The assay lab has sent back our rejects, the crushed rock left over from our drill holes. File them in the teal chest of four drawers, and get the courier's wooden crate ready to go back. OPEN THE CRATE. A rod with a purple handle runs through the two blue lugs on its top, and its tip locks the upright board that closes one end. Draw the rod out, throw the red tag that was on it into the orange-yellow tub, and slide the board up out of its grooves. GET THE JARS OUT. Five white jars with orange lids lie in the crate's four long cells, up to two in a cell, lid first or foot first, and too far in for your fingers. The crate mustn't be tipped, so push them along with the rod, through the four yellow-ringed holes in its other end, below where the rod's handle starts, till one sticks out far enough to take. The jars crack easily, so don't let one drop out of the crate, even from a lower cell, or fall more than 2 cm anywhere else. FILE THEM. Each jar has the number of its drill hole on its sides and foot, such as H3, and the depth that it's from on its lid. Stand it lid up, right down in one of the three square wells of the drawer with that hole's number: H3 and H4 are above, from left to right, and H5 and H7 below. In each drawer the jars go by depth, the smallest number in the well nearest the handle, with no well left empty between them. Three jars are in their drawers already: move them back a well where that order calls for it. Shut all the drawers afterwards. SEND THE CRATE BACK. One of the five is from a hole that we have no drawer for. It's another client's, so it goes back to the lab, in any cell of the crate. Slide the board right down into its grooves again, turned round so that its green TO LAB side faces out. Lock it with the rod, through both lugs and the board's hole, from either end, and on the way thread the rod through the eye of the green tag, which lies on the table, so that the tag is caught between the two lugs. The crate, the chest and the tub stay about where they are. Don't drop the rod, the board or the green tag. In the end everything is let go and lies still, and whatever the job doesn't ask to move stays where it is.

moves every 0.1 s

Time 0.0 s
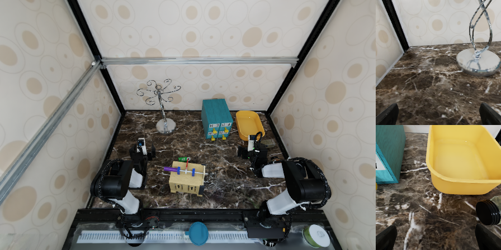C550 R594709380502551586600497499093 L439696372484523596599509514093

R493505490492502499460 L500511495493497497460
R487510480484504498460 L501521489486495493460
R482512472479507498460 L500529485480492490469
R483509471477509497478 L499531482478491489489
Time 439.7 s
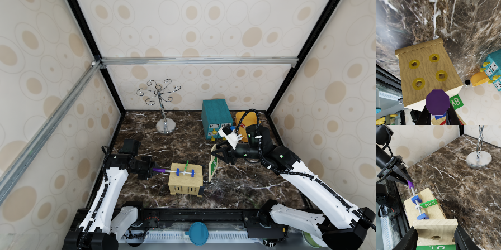C550 R530648335417548528545528585044 L469681327557579522507468595017

R481464466524471512490
R481468467523471512490
R481472467523471511490
R481473469523472511490
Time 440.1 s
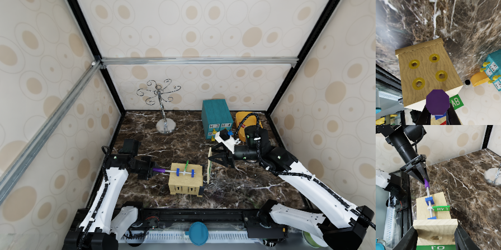C550 R525646328410541514522517596044 L469681327557579522507468595017

R482475471523474511490
R487481478519481511490
R492487483516487510490
R496490488512492508490
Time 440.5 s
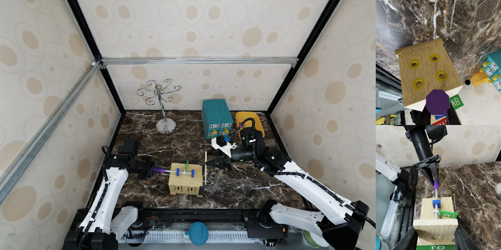C550 R521649325407538504508508599044 L469681327557579522507468595017

R498488491509495507490
R499484491508496507490
R499483492507497507490
R500485492507497506490
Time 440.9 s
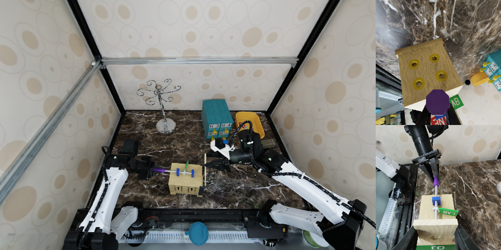C550 R521653325408538504507508599044 L469681327557579522507468595017

R500484493507497506490
R500485493506498506490
R500484494507498506490
R500482494507498506490
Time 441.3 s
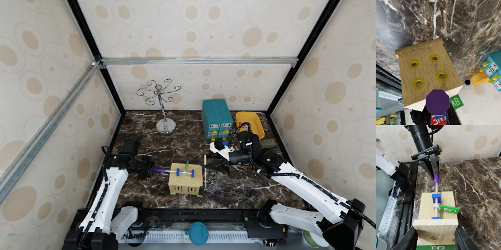C550 R521655325408539503508509599044 L469681327557579522507468595017

R500478494507498506490
R500477494508498507490
R500477494508498507490
R500477494507498507490
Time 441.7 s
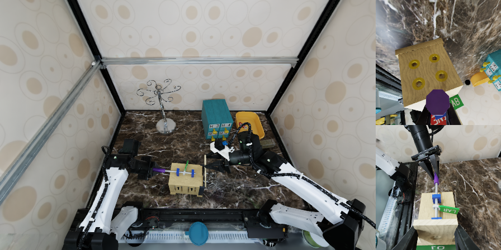C550 R521654325408538504507508599044 L469681327557579522507468595017

R500479494507498506490
R499485495505498504490
R498489497503498503490
R498493499502499502490
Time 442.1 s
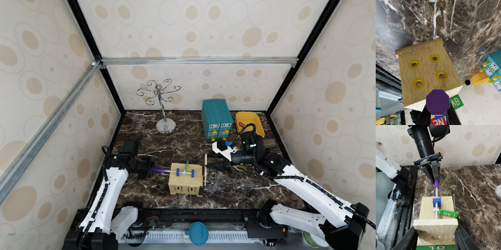C550 R521651324407536505507505600044 L469681327557579522507468595017

R498493499
R498493499
R498493499
R498493499
R498493499
R499493499
R499494499
R499494500
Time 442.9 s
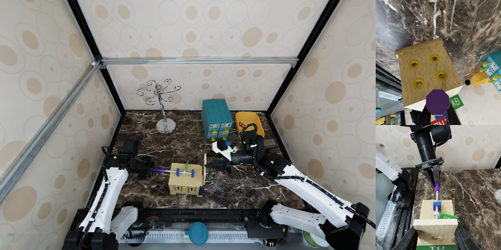C550 R520648324405532504505501600044 L469681327557579522507468595017

R501502501
R503509501497501497490
R504511501496502496490
R504511501496502496490
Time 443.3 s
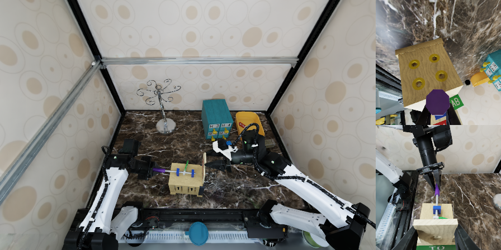C550 R520647323405531504504501600044 L469681327557579522507468595017

R503511501496501497490
R502509501497501497490
R501507501498501498490
R501506501
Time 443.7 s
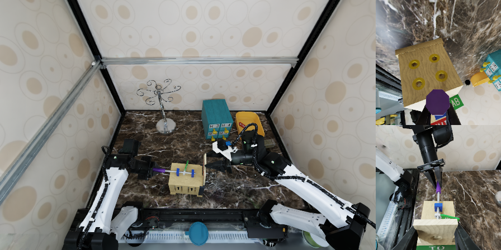C550 R520648323406533503504503600044 L469681327557579522507468595017

R501505501
R501504502
R500504502
R502505502500502502490
R503506502500504505490
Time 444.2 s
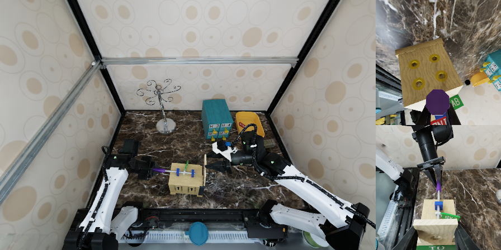C550 R521651323406533503505504600044 L469681327557579522507468595017

R503502502501504505490
R501495503502503505490
R498495504501501503490
R498495504
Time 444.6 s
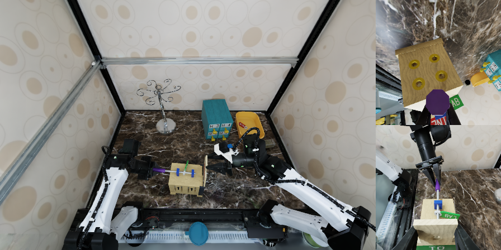C550 R522651323405531506507503600044 L469681327557579522507468595017

R498495503
R498496503
R498497502
R498498502
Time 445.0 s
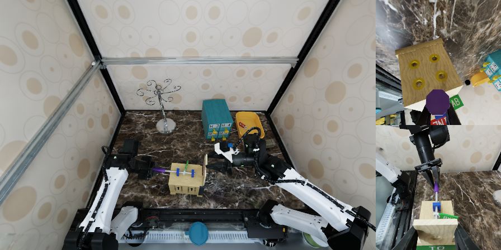C550 R522650323405529506507503600043 L469681327557579522507468595017

hold
hold
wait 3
R500502499
hold
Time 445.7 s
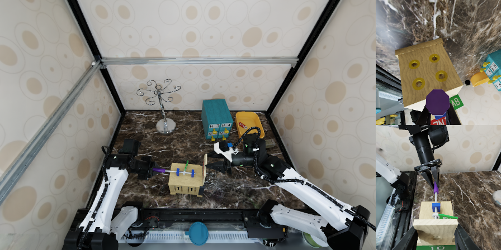C550 R521650324405529506508503600043 L469681327557579522507468595017

hold
hold
R500507499
R500508499
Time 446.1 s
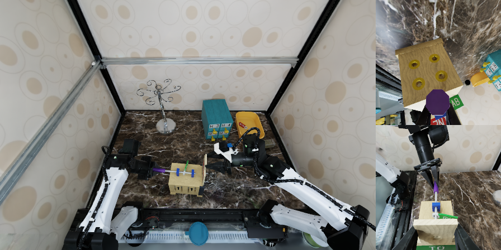C550 R521652324405529506507503600043 L469681327557579522507468595017

R501508499
R501504499
R500503499
R499504499
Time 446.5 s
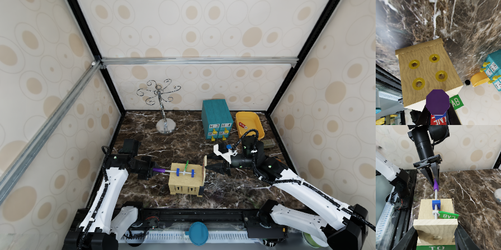C550 R521654324405529506507503600043 L469681327557579522507468595017

R499503499
R499504499
R500503499
R500504499
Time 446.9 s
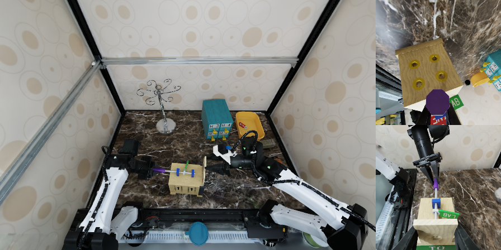C550 R521656324405529506507503600043 L469681327557579522507468595017

R500503499
R500503499
R500501499
R500502498
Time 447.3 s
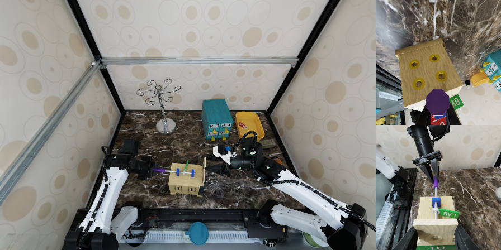C550 R521657324405529506507503600043 L468681327557579522507468595017

R500502499
R500503498
R500500500
R500500500
